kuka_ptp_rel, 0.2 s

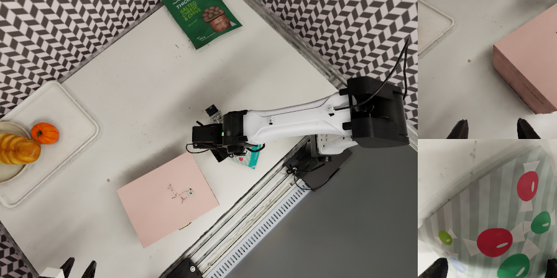R joints 46 97 57 -53 7 55, 197 -126 33, 4 -13 -99, -15 -98 12, 81. L joints 49 74 60 -87 51 105, 208 346 196, 50 -60 -62, -76 -64 0, 43. Camera 155 17 752, 13 -13 -98, -67 -74 1

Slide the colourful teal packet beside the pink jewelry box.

R: PTP_REL {A1 -0.02, A2 -1.45, A3 1.48, A4 -2.85, A5 -0.02, A6 -0.21}
R: GRIP(80.0)
L: GRIP(43.9)
